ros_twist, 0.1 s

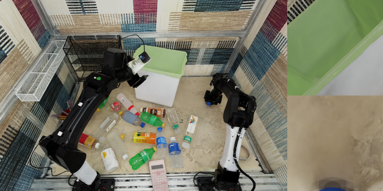R 483 -391 25, 15 -2 -99, -42 -91 -4, 32. L 404 62 408, 70 -58 -42, -71 -53 -46, 80. Camera -119 49 868, 63 0 -78, -2 -100 -2

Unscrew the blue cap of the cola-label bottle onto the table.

right_twist: {linear: {x: -0.001, y: 0.001, z: 0.090}, angular: {x: -0.01, y: -0.06, z: -0.01}}
right_gripper: {position: 0.042}
left_twist: {linear: {x: -0.126, y: 0.004, z: -0.067}, angular: {x: 0.11, y: 0.45, z: 0.01}}
left_gripper: {position: 0.080}
